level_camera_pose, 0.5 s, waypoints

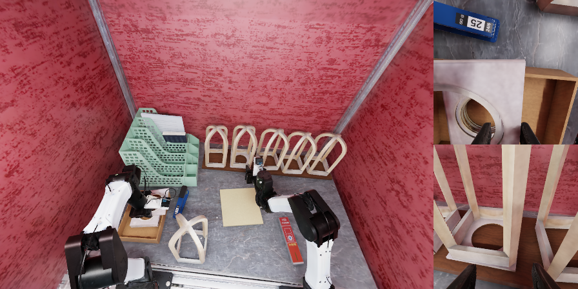R 216 777 583, -10 23 97, 99 0 10, 50. L -259 761 324, 19 98 2, 3 1 -100, 25. Camera 872, 2 72 69, 100 -3 0
R554694396490523597599500510050 L435690331519598502503501400025

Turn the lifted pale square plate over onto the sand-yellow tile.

R549678391459512590591501541050 L454682337550587504505502400000
